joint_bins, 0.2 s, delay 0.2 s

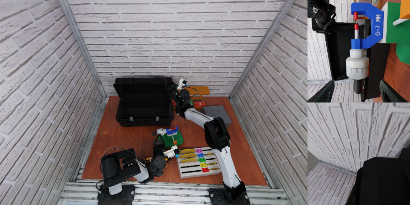R joints 28 138 109 46 -4 82, 609 28 311, 81 50 30, 33 3 -94, 7. L joints -67 100 21 73 -64 85, 263 70 142, 100 -5 -5, -6 -1 -100, 70. Camera -91 82 894, 65 3 -76, 3 -100 -2

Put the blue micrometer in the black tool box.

128 128 128 129 128 128 18 127 131 132 128 127 129 200
